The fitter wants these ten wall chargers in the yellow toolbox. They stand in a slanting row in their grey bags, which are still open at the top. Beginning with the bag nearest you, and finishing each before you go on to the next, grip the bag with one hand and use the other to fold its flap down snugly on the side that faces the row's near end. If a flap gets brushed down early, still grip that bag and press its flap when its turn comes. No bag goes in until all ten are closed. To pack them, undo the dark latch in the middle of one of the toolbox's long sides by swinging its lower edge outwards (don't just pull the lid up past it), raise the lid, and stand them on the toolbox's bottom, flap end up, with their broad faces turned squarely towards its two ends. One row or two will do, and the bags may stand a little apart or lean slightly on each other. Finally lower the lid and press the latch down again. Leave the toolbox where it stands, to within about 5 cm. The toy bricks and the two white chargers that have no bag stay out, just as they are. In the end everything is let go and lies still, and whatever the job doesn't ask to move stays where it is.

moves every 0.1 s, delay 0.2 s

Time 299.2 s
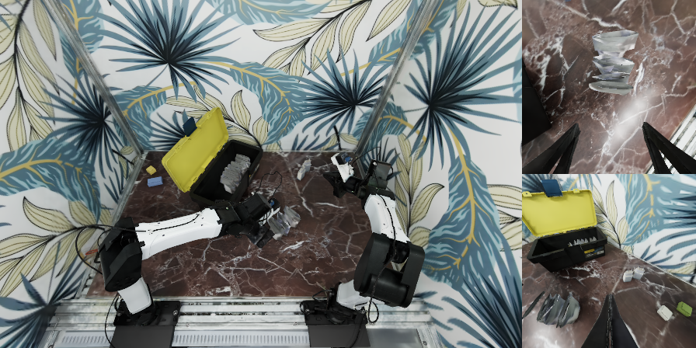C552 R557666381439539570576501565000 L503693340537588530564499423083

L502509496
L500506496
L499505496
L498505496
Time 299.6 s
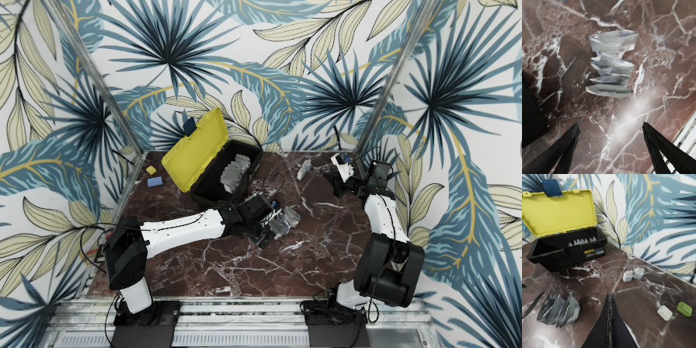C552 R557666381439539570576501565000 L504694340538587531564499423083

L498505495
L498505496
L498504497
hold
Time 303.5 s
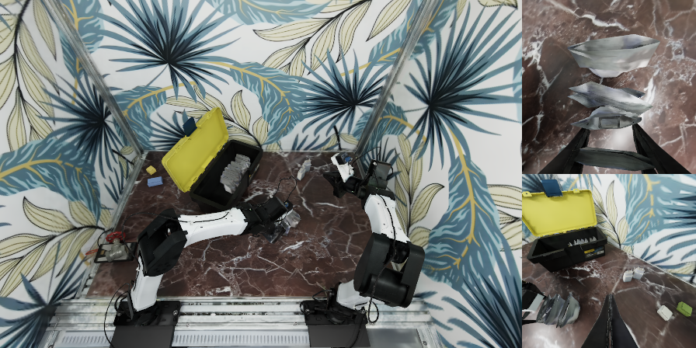C552 R557666381439539570576501565000 L516707347536588531565500424057

L493478492
L486457498502500497490
L479437505505500495490
L475420513507500491490
L473417517508499491490
L469425519505497493490
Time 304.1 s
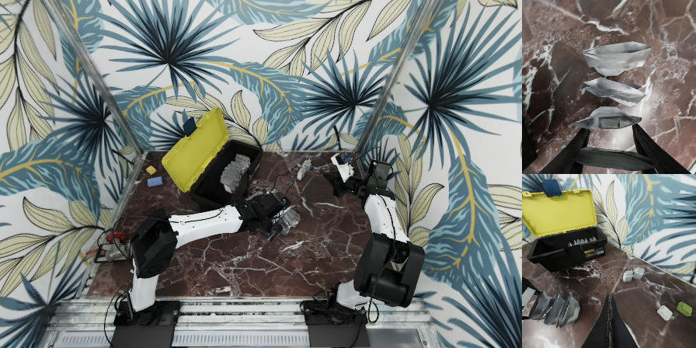C552 R557666381439539570576501565000 L512699348537587532565501424057

L467433519503496496490
L460443520500494499490
L454449520497492501490
L453461518496492502490
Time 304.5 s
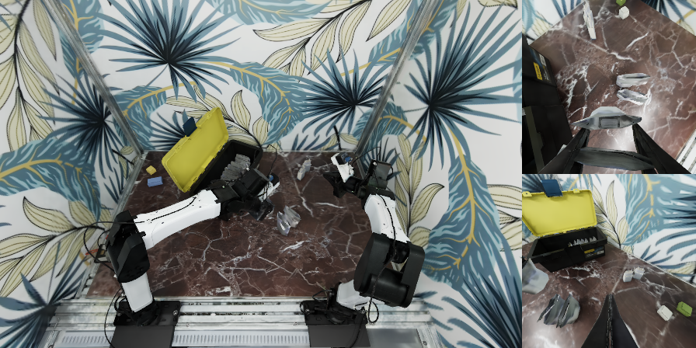C552 R557666381439539570576501565000 L504677358542581540569500428057

L454472514496492503490
L459484510495493503490
L461492510495493503490
L462494514496492502490
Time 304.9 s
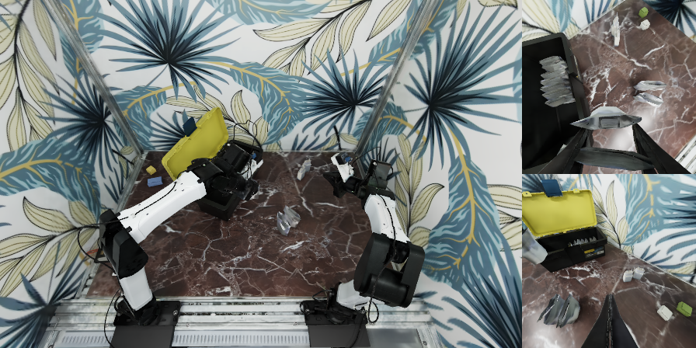C552 R557666381439539570576501565000 L488666369535583543578501437057

L462498517496492502490
L474499511497495501490
L476501512496495501490
L475503514496494501490
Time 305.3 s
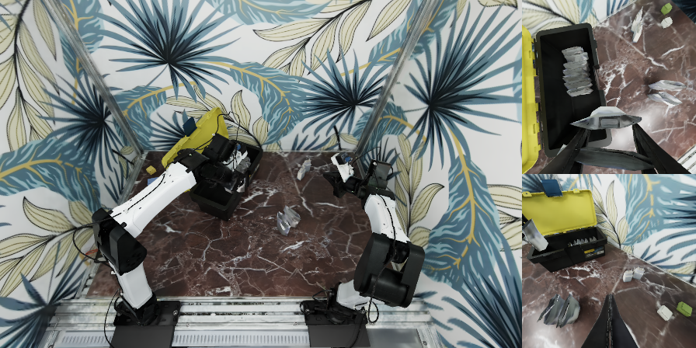C552 R557666381439539570576501565000 L477665376529585545583501445057

L469503519496493501490
L475502513497494501490
L476508512497495501490
L478514512497495501490
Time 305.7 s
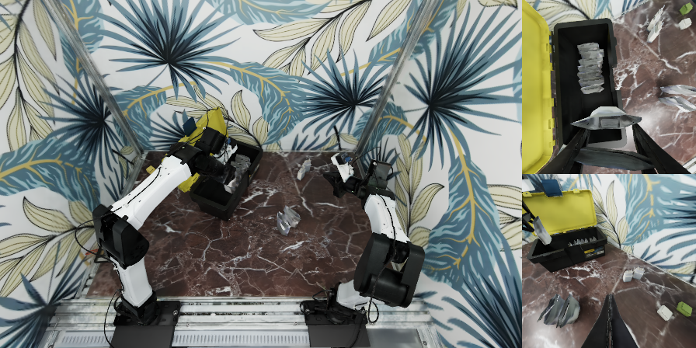C552 R557666381439539570576501565000 L469666383524586544587500451057

L482516512497496501490
L487527511498497501490
L494536509499498500490
L499540507
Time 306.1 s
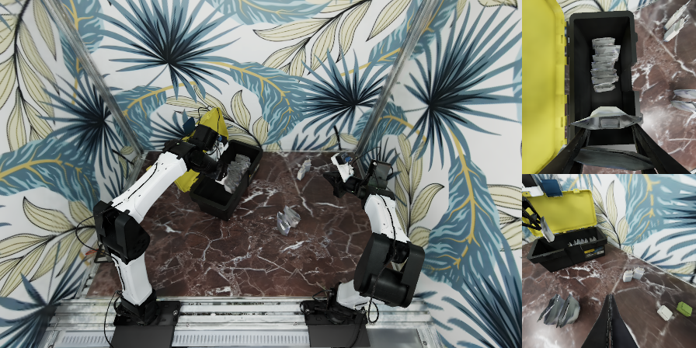C552 R557666381439539570576501565000 L461670388519588544591501458057

L501539508
L503534511503500498490
L504531510503500498490
L505527509503500498490
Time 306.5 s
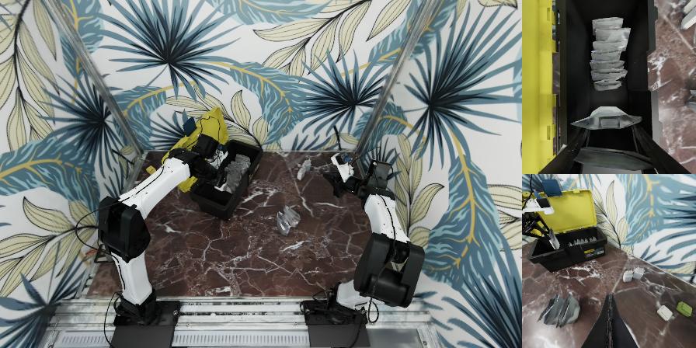C552 R557666381439539570576501565000 L460683388518589541591501458057

L504517507502500498490
L504513507
L503511506
L503514504
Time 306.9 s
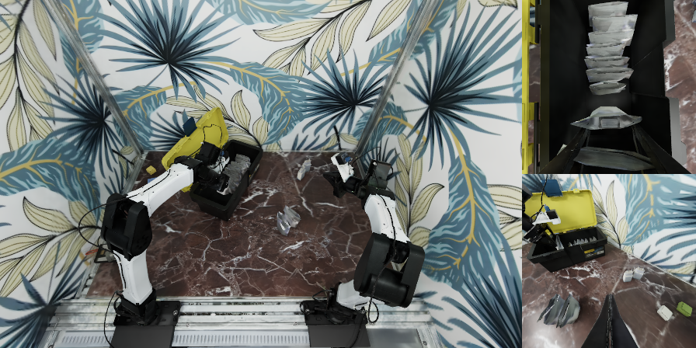C552 R557666381439539570576501565000 L460691390518589542591501458057

L502515502
L502515501
L501513501
L501513501
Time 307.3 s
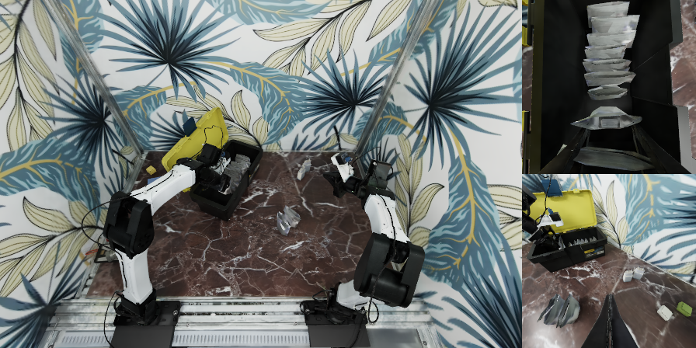C552 R557666381439539570576501565000 L461694392519588543591501458057

L501513501
L501511500
L501508499
L501505499
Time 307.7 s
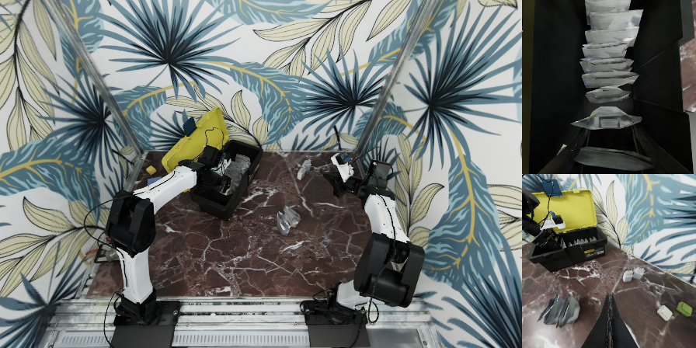C552 R557666381439539570576501565000 L461697393519588543591501458057

L500504498
L500504498
L500504498
L500504498
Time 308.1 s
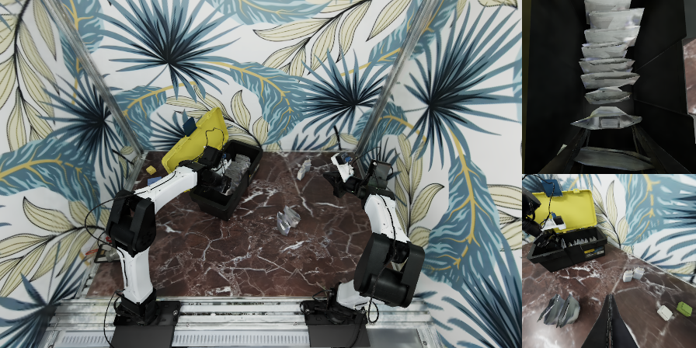C552 R557666381439539570576501565000 L462697393519588543591501458057

L500503498
L500502499
hold
hold
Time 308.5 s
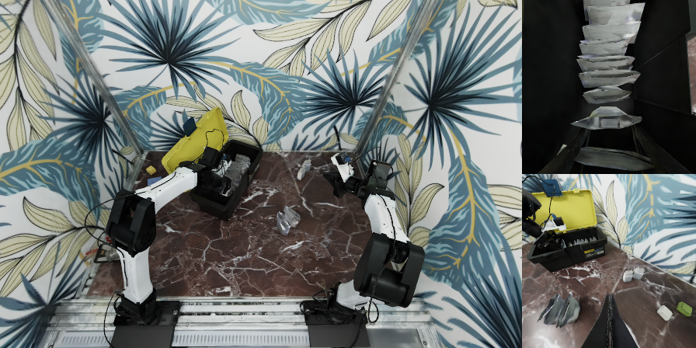C552 R557666381439539570576501565000 L462698393520588543591500458057

hold
L502504504
L504509508
L504509508
L504507509
L505500511503500499490
L505497512504500499490
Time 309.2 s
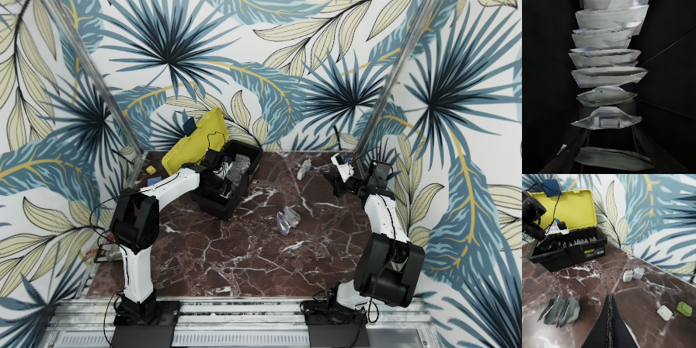C552 R557666381439539570576501565000 L462703393519590540591500458057

L505496511504500499490
L505497511503500499490
L504498511
L504498510
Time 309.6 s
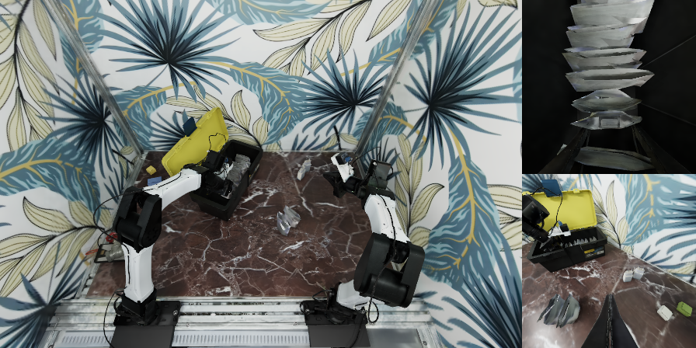C552 R557666381439539570576501565000 L462705394519589541591500458057

L504497509
L504498509
L504498509
L503498508
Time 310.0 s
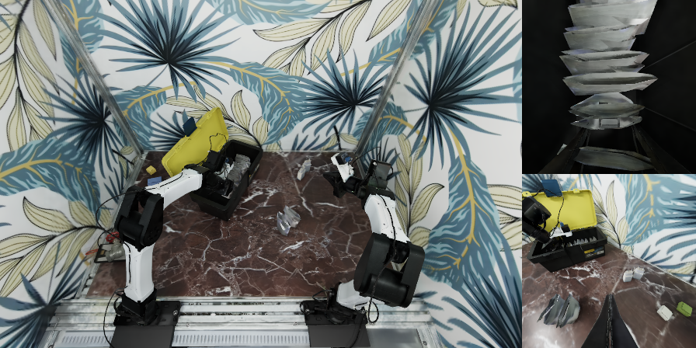C552 R557666381439539570576501565000 L463706395519589541591500458057

L503497507
L503498506
L503497506
L503497506
L503497505
L502497504
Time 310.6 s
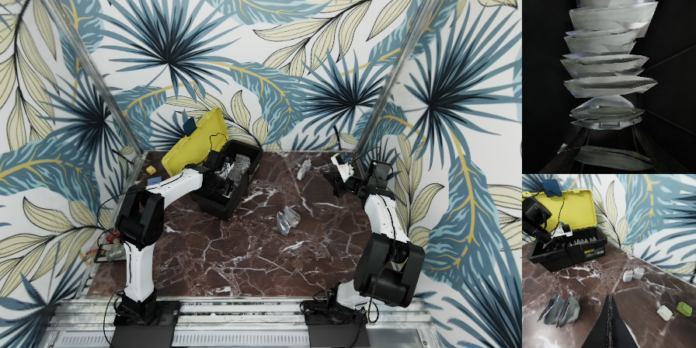C552 R557666381439539570576501565000 L463706396519589542591500458057

L501497502
L501498501
L500498500
L500498500
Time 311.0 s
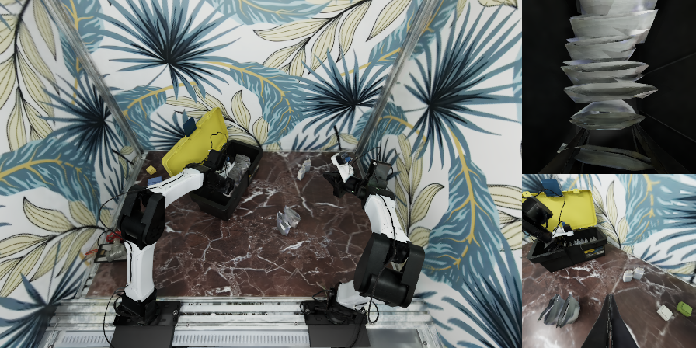C552 R557666381439539570576501565000 L464706398520588543591500458057

L500498500
L500498500
L500498499
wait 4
L500499499500500500518
L500499499500500500518
L500499499500500500514
hold
hold
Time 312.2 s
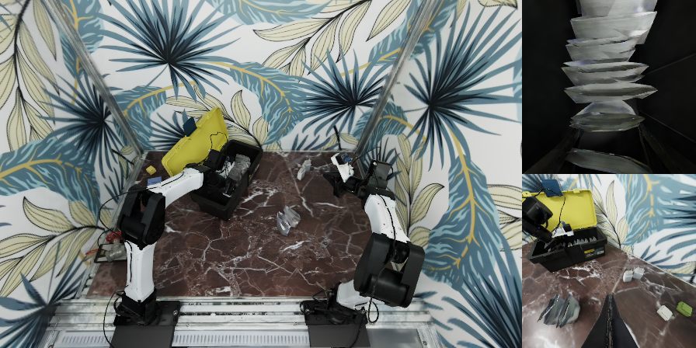C552 R557666381439539570576501565000 L464706398520588543591500458073

hold
L499481497
L497463495
L496443490502500499505
L494429486505500498505
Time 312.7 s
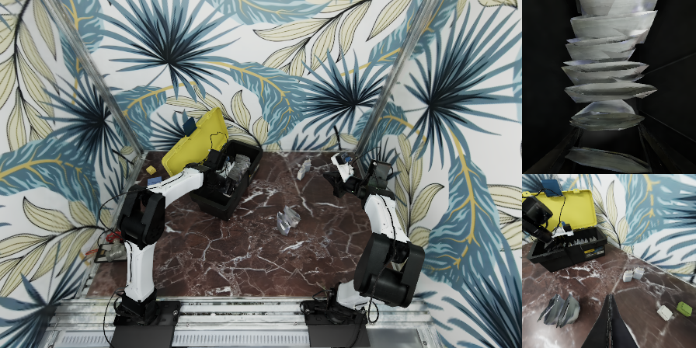C552 R557666381439539570576501565000 L464705397520588542591500458074

L496430477505501498507
L499438471504502498505
L510461466501504500500
L522480462499507501500
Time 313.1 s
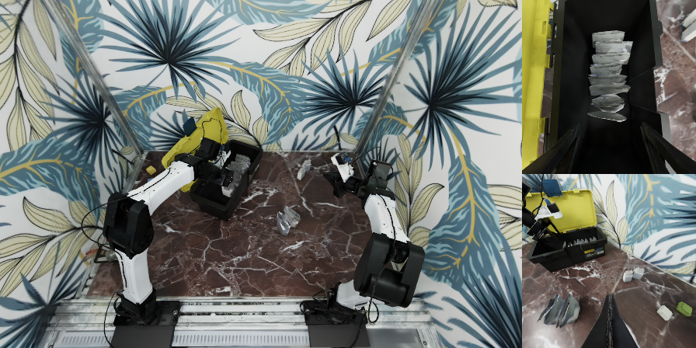C552 R557666381439539570576501565000 L462684395522584549591500458081

L526494464497507502500
L526505464496507502500
L524509465496506503500
L525509464496506503500
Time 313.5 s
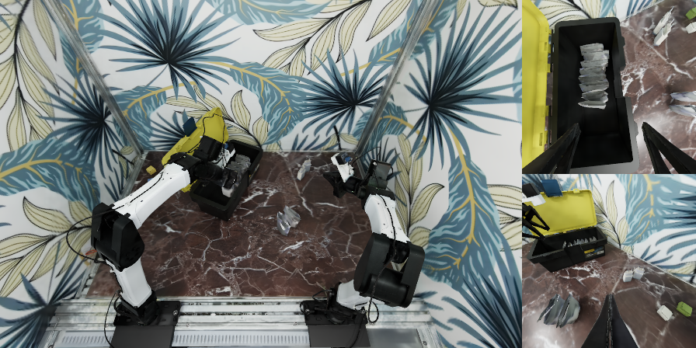C552 R557666381439539570576501565000 L469674385528583549587500450082

L520505472497504502500
L519504472498504502500
L520505471498504502500
L525506466497506503500
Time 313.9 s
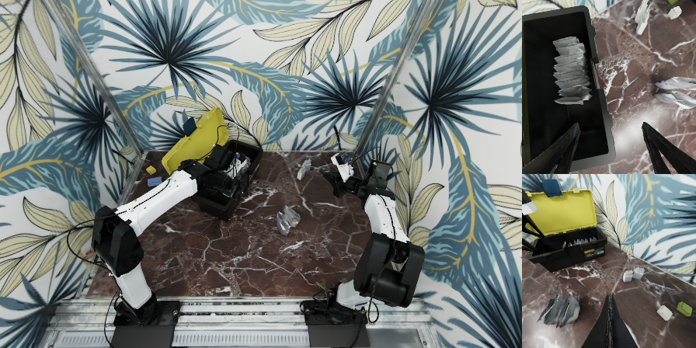C552 R557666381439539570576501565000 L479676375531584544582500442082

L520505472498504502500
L518506473498504502500
L518507472498504503500
L525507468498505503500
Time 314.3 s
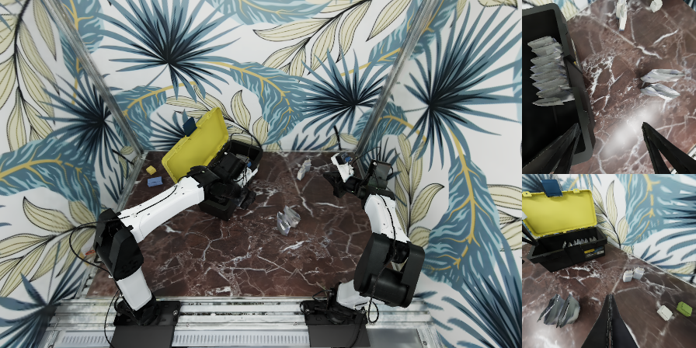C552 R557666381439539570576501565000 L487677366534585540577500436082

L519506473498504503500
L518512475498504503500
L517517476498503503500
L522523473497504503500
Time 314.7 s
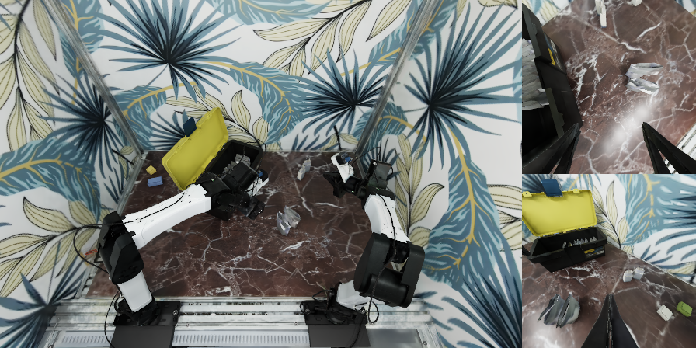C552 R557666381439539570576501565000 L495677357536586537571500430082

L518522478497503503500
L517527483498503503500
L515533487498502503500
L517537486498502503500
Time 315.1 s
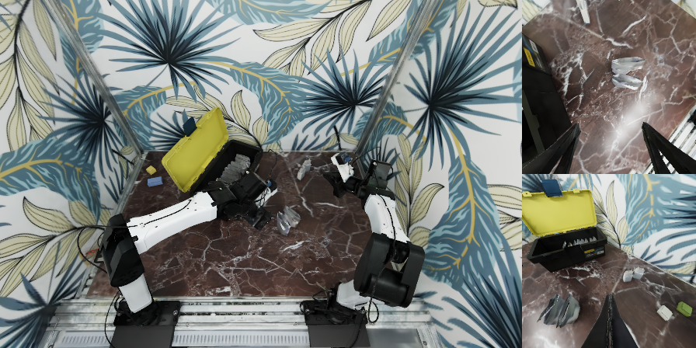C552 R557666381439539570576501565000 L502679349538586533567500425082

L517535486498502503500
L512526492
L510522498
L508522502
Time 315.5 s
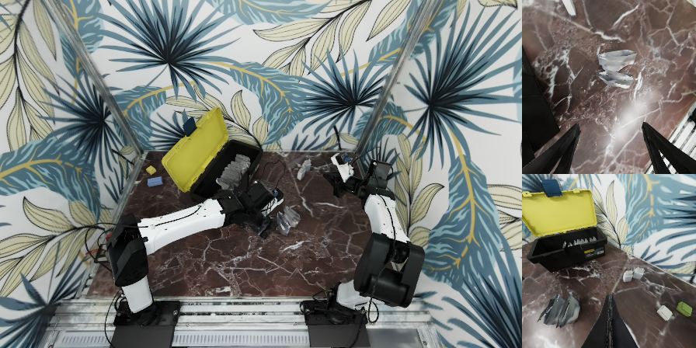C552 R557666381439539570576501565000 L506686344538587530563499423082

L508523502499499503500
L508522501
L507519501
L509515502
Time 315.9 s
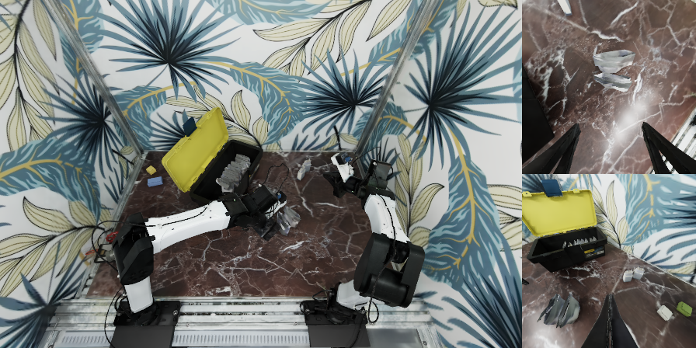C552 R557666381439539570576501565000 L509690344538588530563499422082

L509514503
L509513503
L507510502
L506508501
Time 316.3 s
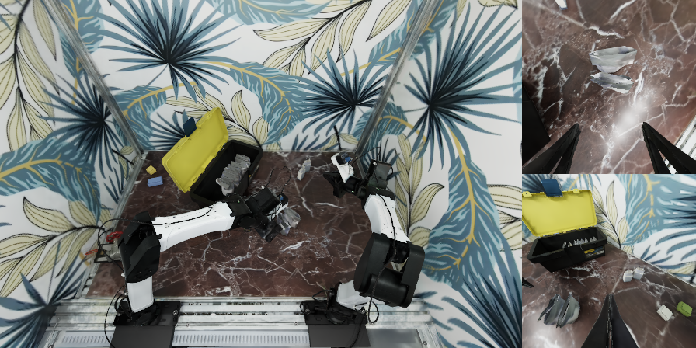C552 R557666381439539570576501565000 L510693344537588529563499422082

L505506501
L504506501
L504507501
L504507501
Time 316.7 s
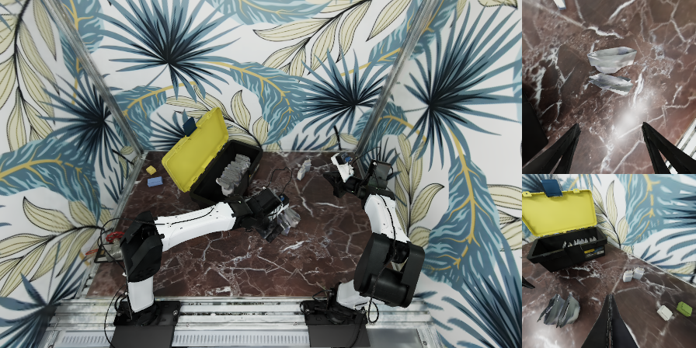C552 R557666381439539570576501565000 L511693345537588529563499422082

L503507501
L501505501
hold
hold
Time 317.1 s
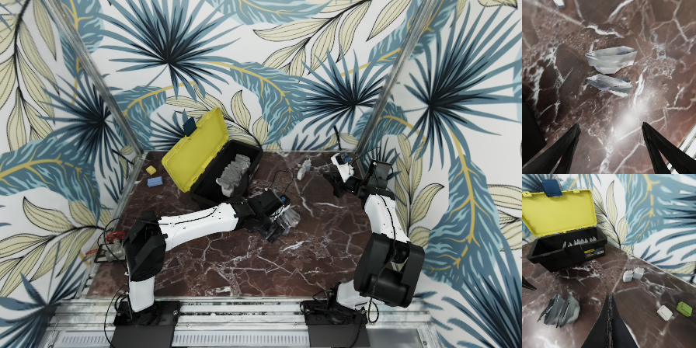C552 R557666381439539570576501565000 L512695345536588530563500423082

hold
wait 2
L509509508500504500500
L516516514500507500500
L518520517500509500500
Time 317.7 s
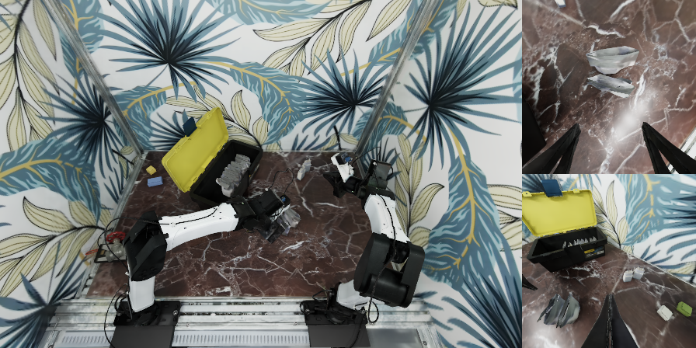C552 R557666381439539570576501565000 L512695345536588530564500423082

L516521513500508500500
L512515512500505499500
L512510511500504498500
L511507510500503498500
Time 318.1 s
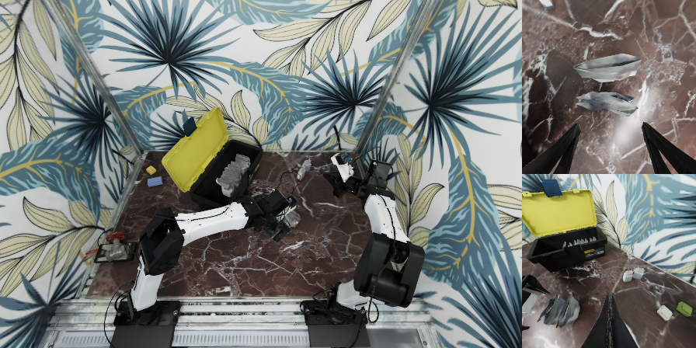C552 R557666381439539570576501565000 L518702349537589529560502420082

L508507508
L504505506
L503505505
L503506505
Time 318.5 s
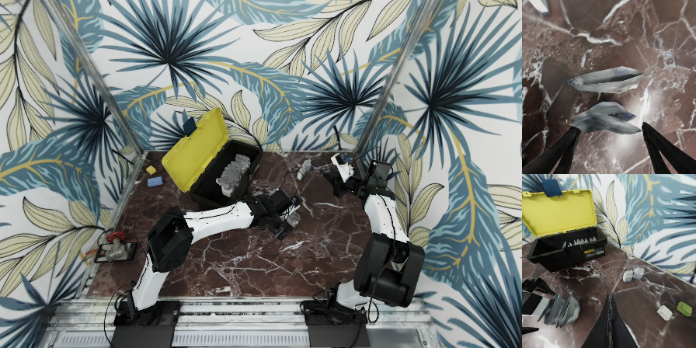C552 R557666381439539570576501565000 L522704351538588529559502419082

L503507506
L503508506
L502507505
L501505504
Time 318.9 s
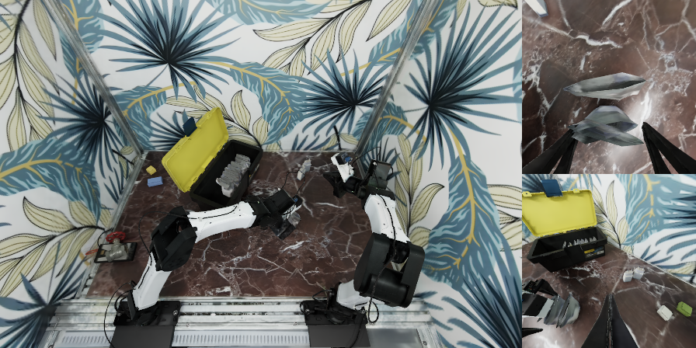C552 R557666381439539570576501565000 L523706352538588529559502419082

L500503503
L499502502
L498502502
L498503501
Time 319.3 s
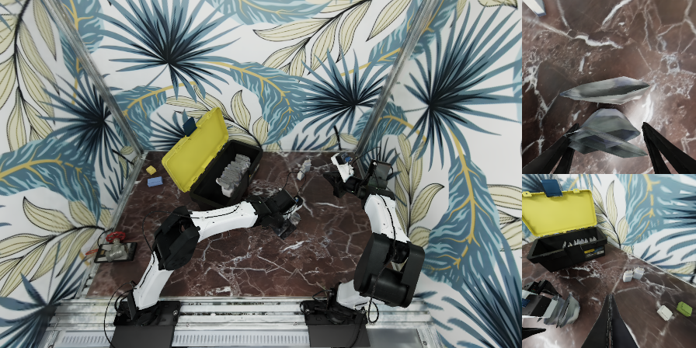C552 R557666381439539570576501565000 L524707353538588529559502419082

L498503501
L498503501
L499503500
L499502499
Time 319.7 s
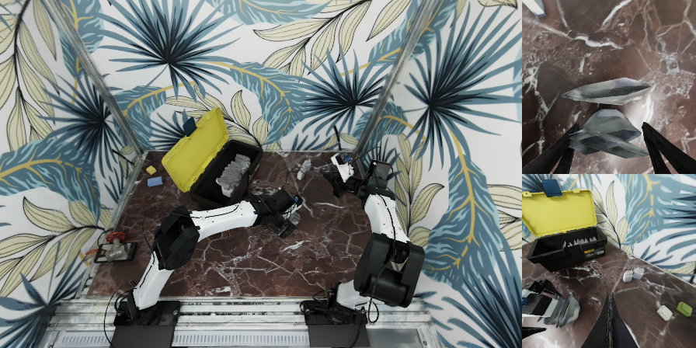C552 R557666381439539570576501565000 L524707353539588529558501419082

L500502499
hold
hold
hold
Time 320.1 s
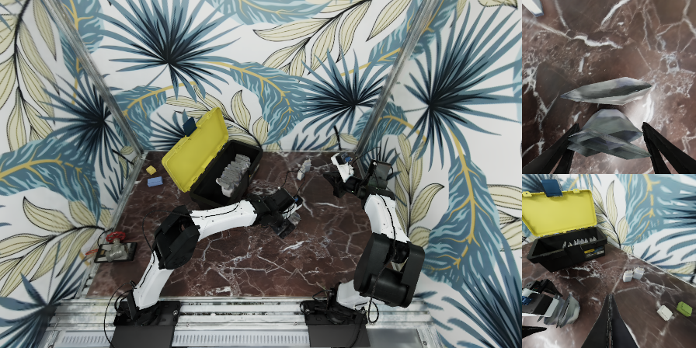C552 R557666381439539570576501565000 L524707353539588528557500418082

L499500500500500501460
L499500500500500501460
L499500500500500501476
L499500500500500500484
L499500500500500500484
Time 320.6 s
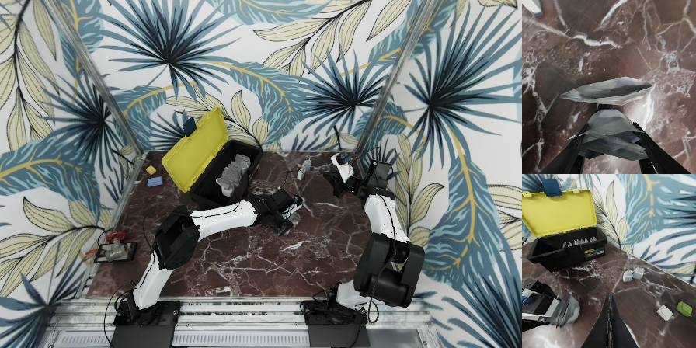C552 R557666381439539570576501565000 L524707353539588528557500418057

L499500500500500501484
L495489497
L491479494
L485457500502499497490
L479435507504500494490
L475417515507499491490
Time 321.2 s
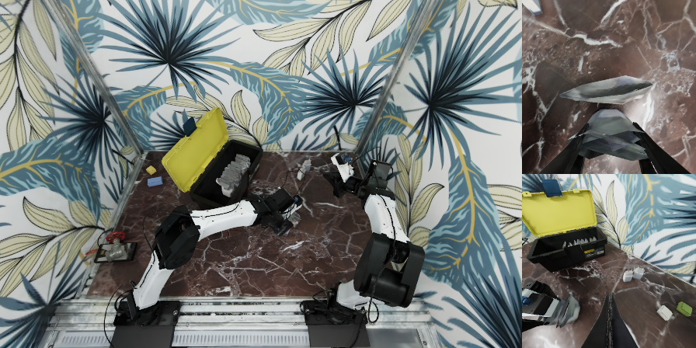C552 R557666381439539570576501565000 L523707353538588527557501418057

L481430513506499491490
L482432512506499491490
L476438510504498494490
L466434511502495496490
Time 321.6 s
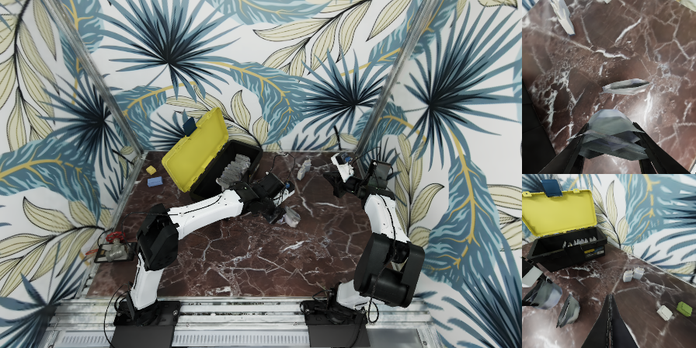C552 R557666381439539570576501565000 L516690359542585532560501420057

L455431514502491496490
L446432515501488497490
L445450510499488499490
L449466507498489500490
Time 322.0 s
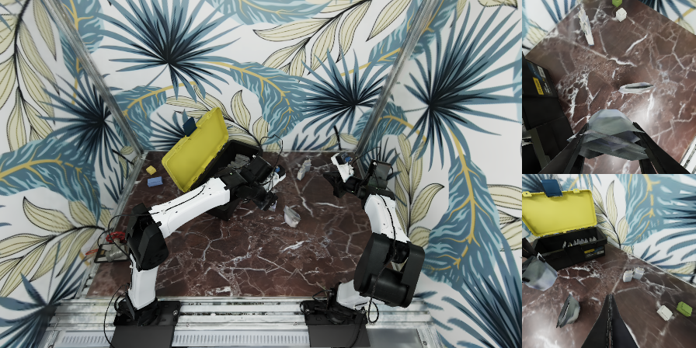C552 R557666381439539570576501565000 L505673366541583537566501425057

L453478504497489501490
L455484505497489501490
L454485506498488500490
L454484507499488499490
